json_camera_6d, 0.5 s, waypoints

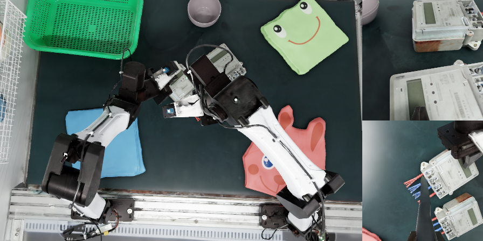R 55 -43 736, -19 0 98, -19 -98 -4, 18. L -25 -135 903, 69 -38 62, 54 84 -10, 0. Camera 940, 0 -13 -99
{"right": {"position": [0.055, -0.043, 0.736], "rotation": [-0.962, 0.195, -0.190, -0.191, -0.981, -0.040], "gripper": 0.018}, "left": {"position": [-0.025, -0.135, 0.903], "rotation": [0.482, -0.400, -0.780, 0.540, 0.836, -0.095], "gripper": 0.000}}

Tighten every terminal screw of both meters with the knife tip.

{"right": {"position": [0.051, -0.053, 0.738], "rotation": [-0.958, 0.225, -0.178, -0.213, -0.974, -0.081], "gripper": 0.000}, "left": {"position": [-0.028, -0.129, 0.911], "rotation": [0.494, -0.429, -0.756, 0.545, 0.830, -0.114], "gripper": 0.000}}
